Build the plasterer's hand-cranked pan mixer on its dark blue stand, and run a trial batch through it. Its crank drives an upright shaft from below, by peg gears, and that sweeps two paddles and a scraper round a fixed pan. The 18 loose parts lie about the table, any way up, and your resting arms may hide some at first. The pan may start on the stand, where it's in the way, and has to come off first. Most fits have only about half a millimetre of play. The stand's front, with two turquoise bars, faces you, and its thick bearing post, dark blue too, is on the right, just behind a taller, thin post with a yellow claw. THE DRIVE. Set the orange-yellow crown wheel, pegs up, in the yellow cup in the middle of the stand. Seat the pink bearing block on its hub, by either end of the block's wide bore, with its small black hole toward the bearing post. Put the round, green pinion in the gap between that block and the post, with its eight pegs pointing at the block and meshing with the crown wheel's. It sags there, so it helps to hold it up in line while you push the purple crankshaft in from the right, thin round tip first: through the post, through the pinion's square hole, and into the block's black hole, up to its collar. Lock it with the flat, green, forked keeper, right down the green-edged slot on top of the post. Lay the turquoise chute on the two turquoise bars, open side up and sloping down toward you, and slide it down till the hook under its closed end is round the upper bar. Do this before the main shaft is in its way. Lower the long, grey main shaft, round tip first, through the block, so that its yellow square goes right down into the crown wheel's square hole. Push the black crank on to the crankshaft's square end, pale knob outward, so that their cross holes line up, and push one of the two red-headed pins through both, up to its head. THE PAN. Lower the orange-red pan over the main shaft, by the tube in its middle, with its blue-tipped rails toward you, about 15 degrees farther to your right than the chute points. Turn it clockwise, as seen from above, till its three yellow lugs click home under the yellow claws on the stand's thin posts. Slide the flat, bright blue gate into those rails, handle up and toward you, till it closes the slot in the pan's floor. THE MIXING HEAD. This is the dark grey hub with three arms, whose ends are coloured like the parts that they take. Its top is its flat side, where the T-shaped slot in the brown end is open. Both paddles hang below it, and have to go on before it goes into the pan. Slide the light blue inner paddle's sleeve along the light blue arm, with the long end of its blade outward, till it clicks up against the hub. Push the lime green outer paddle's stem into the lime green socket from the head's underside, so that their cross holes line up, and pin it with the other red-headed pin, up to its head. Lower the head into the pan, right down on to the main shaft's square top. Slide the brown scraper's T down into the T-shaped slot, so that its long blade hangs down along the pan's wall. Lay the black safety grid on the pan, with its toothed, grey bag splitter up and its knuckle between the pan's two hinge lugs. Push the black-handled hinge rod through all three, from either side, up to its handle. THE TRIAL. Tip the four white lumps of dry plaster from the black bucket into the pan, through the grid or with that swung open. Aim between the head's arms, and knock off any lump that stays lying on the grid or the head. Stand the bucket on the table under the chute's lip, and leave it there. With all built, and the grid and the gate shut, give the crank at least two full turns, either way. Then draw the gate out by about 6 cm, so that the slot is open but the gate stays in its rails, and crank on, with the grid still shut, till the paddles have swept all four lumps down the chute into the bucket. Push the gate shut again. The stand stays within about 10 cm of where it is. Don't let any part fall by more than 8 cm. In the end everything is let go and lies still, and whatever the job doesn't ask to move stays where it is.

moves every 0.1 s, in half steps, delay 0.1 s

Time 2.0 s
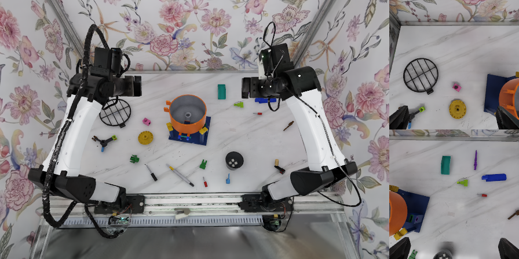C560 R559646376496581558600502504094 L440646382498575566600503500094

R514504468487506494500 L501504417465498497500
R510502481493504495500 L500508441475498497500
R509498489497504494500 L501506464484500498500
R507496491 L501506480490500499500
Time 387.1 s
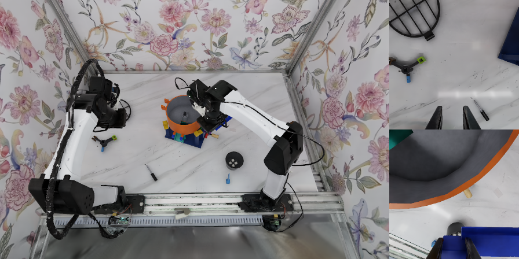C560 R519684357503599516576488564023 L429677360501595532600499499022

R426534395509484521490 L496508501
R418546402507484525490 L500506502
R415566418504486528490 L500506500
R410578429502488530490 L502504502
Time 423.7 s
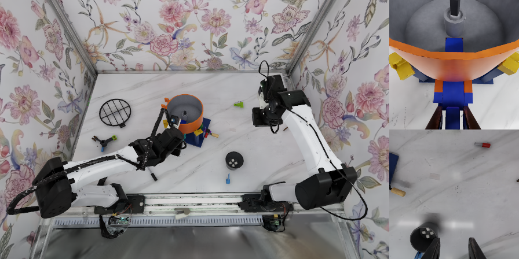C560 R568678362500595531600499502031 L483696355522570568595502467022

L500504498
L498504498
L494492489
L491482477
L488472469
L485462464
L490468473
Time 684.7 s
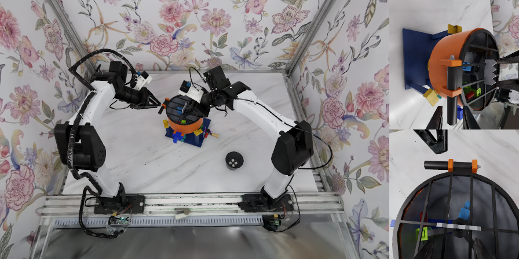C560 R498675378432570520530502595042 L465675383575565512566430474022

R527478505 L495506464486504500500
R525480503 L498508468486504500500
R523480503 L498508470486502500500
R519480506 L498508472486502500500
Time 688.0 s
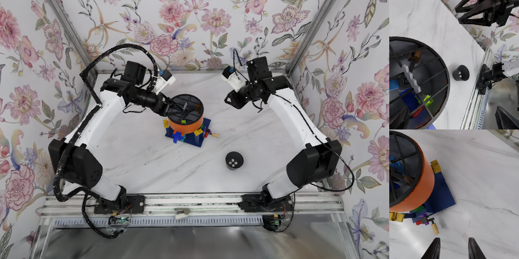C560 R538669385455579542571503571030 L488661368585553505540442429093

R658552477474584487500 L649508484574534482500
R649550468474582487500 L648514487572526482500
R627544465479572491500 L641524485568518479500
R609538467481564490500 L639538484564512477500
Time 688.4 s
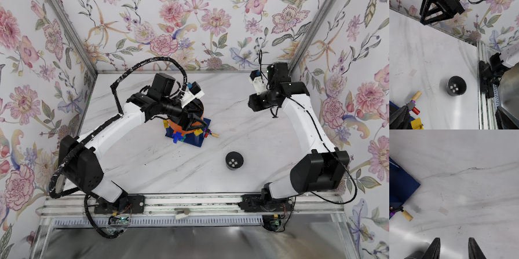C560 R566675382483587547595502530030 L515663357590544495511467406093

R581536469485548494500 L631562481557506476500
R561530472487538496500 L626574477551500477500
R536524479490524497500 L607584474547496476500
R518518485492514499500 L593584470543492472500
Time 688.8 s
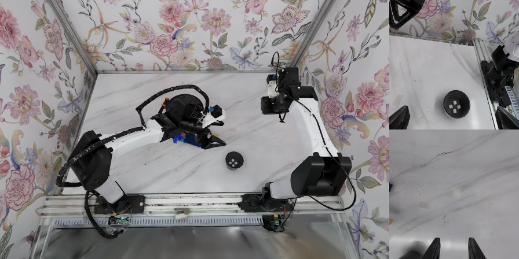C560 R578678379496589545600500507030 L534676346592538492497487401093

R507516491494508499500 L559596474535488471500
R505516491494506499500 L536602479529484472500
R503516492494506499500 L507596495521482475500
R503516492494504501500 L491584505515482476500
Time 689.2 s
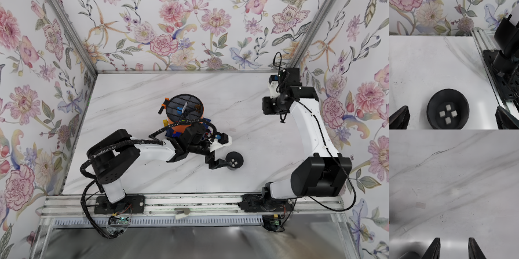C560 R580678378498589545600500504030 L540699336594535494495498400093

R501514492494504501500 L482562516511484478500
R499508494 L483546522508486481500
R500504498 L499526522508490483500
L509516523506490485500
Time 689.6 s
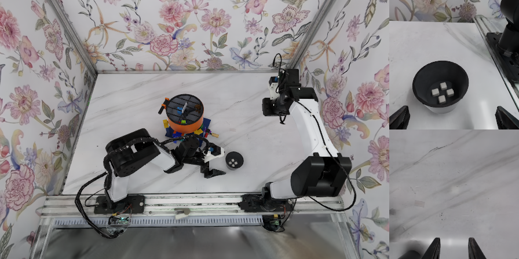C560 R580680377499590543600500502030 L536714334595533497498499400093

L512504517504492487500
L512498513505494489500
L510494513505494491500
L508496513503494494500
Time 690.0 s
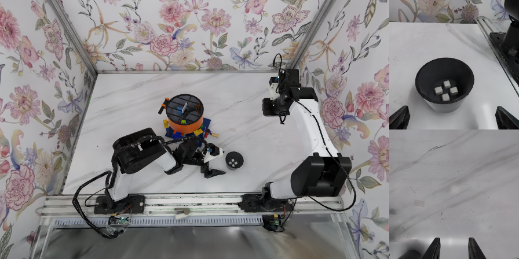C560 R580680377499591542600500502030 L536716335596529498498500400093

L508500511503494494500
L508500511503494494500
L508500511501494496500
L505496509501494496500
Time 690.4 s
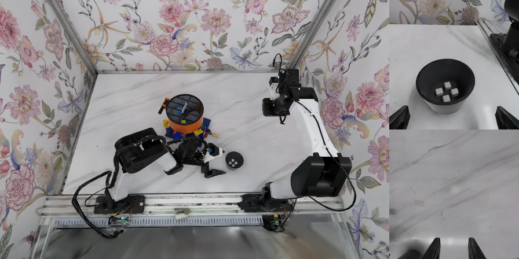C560 R580680377499591542600500502030 L537716336596528499499500400093

L505492509502494498500
L505494507
L503498506
hold
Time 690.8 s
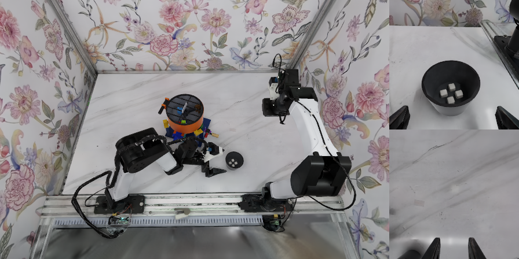C560 R580680377499591542600500502030 L537715337596527502502501400093

hold
hold
hold
L512504498500502500500
L522506499
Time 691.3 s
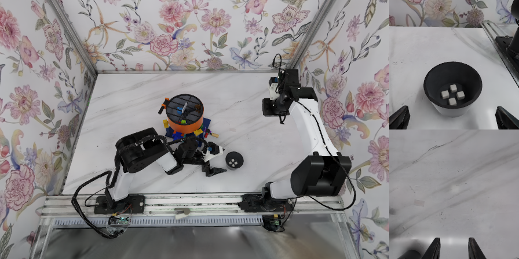C560 R580680377499591542600500502030 L537715338596526503502501400093

L532512498
L534518496
L534522496
L534522498
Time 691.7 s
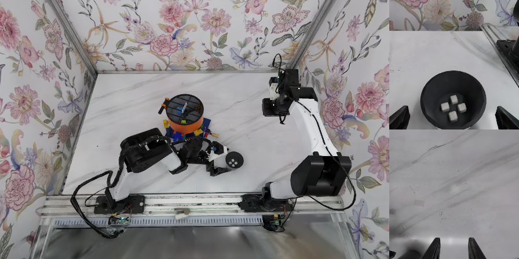C560 R580680377499591542600500502030 L543715338597524502501502400093

L530522498
L524522499497500506500
L512520498497500506500
L504520497497500506500
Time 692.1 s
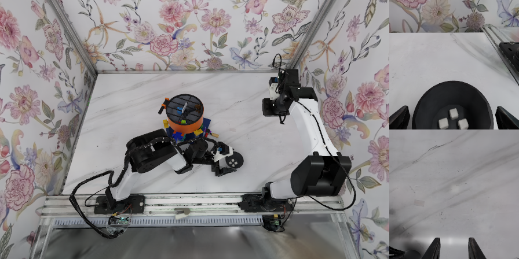C560 R580680377499591542600500502030 L548716338597524502501503400093

L497520496497500506500
L497518496497500504500
L497516494497500504500
L497516494
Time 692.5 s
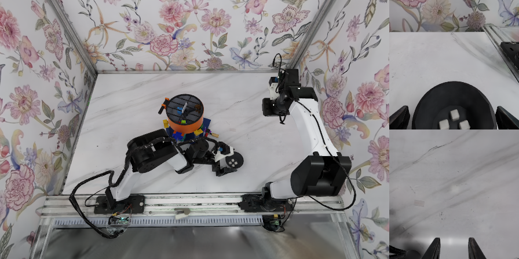C560 R580680377499591542600500502030 L548716338597525502502502400093

L499512496
L497510496
L498508498
hold
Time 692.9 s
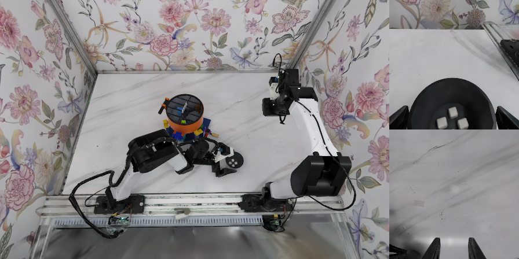C560 R580680377499591542600500502030 L548718338597526502501501400093

hold
L500502498500500502460
L498502498500500502460
L498502500500500500460
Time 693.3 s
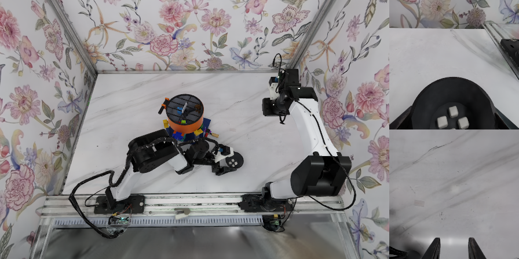C560 R580680377499591542600500502030 L548718338596526502502501400078

L500500500500500500460
L500500500500500500460
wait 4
L500482500
L498462498
L507438519501496504490
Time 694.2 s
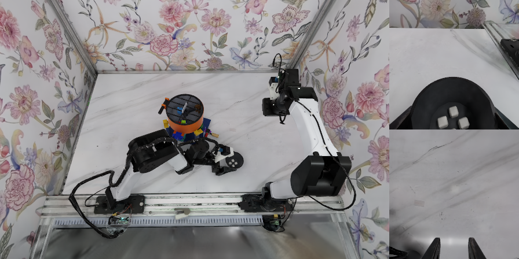C560 R580680377499591542600500502030 L548718338596526502502501400078

L513414541501492506490
L523374568503492508490
L525346585505492509490
L496332589508498513490
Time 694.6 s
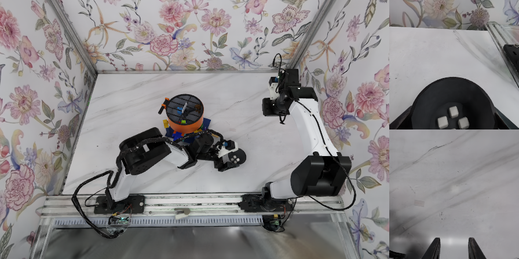C560 R580680377499591542600500502030 L551709342595532503504499400078

L464334575506504517490
L424354552503514520490
L403366533503520520490
L382380522502524518490
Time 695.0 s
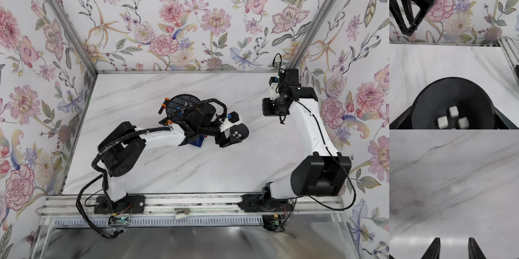C560 R580680377499591542600500502030 L549686357593536508507503400078

L373384513506528515490
L360394512510528511490
L354400511511526507490
L349416514515524504490
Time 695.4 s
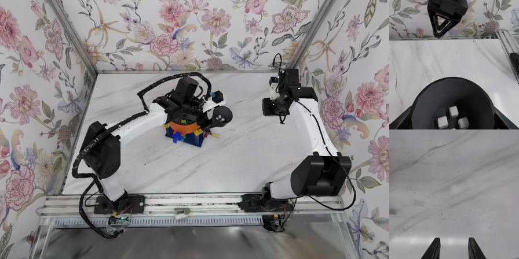C560 R580680377499591542600500502030 L528669368589546504501506400078

L347424516517522504490
L349438518519518504490
L349448520518516502490
L359468519517514504490
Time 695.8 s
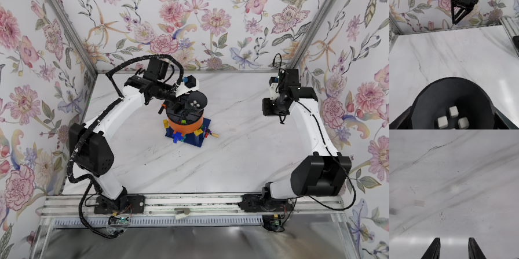C560 R580680377499591542600500502030 L503661378586550507499514401078

L367488520515512504490
L393510512508512503490
L412520504504510501490
L442514491504512497490
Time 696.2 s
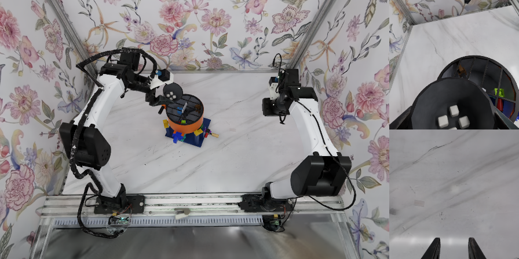C560 R580680377499591542600500502030 L481661387583555512499523403078

L464504487503512496490
L484492484503510492490
L496486484501508490490
L502482486498506488490
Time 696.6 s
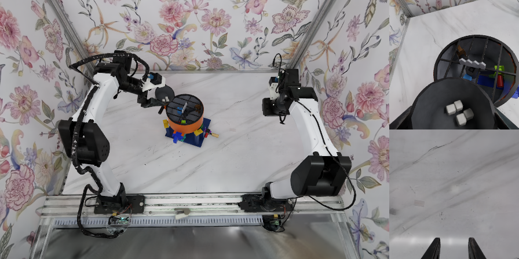C560 R580680377499591542600500502030 L474665387581557512496525403078

L504482485498506488490
L504482485496504488490
L502482486496504488490
L502484488496504488490
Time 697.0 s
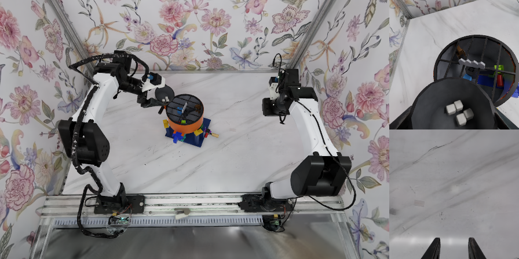C560 R580680377499591542600500502030 L474664387582557511495526403078

L503486490497502492490
L503488492499502494490
L503492496
L502494498
